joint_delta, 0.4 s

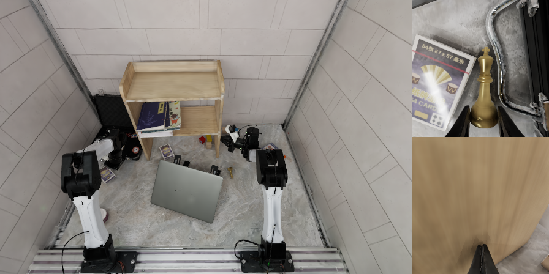R joints 1 140 88 35 -62 -14, 565 -152 95, 44 89 -16, 90 -44 -1, 0. L joints 8 125 90 -47 -17 -64, 431 406 24, 9 31 -95, 95 -32 -2, 30. Camera -120 -64 909, 65 -1 -76, 0 -100 0

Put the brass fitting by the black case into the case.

R523496487505468504500 L501502505497505500494
